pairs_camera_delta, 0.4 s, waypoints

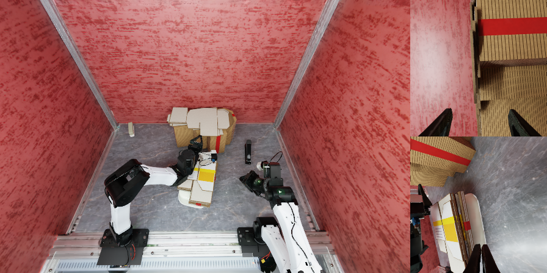R 174 199 797, -46 1 89, 65 69 32, 0. L -29 26 904, 28 -69 67, -6 68 73, 61. Camera 891, 1 -65 -76

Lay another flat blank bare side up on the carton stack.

R: position x=+0 y=-5 z=-2 rotation rx=+1.6 ry=-0.2 rz=-0.1 | L: position x=+2 y=-30 z=+18 rotation rx=+1.4 ry=-0.2 rz=-2.1 grip=-35
